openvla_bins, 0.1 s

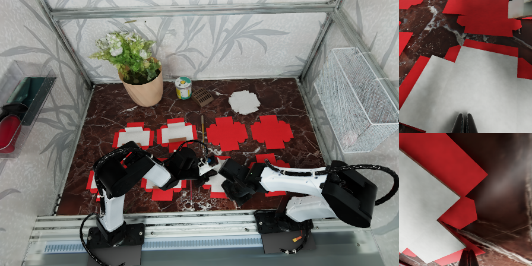R 114 245 893, -27 48 83, 56 78 -28, 0. L 61 167 946, 83 12 55, 23 82 -53, 2. Camera 903, -2 -54 -84

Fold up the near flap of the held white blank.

128 125 130 133 129 127 0 128 128 128 129 129 128 6
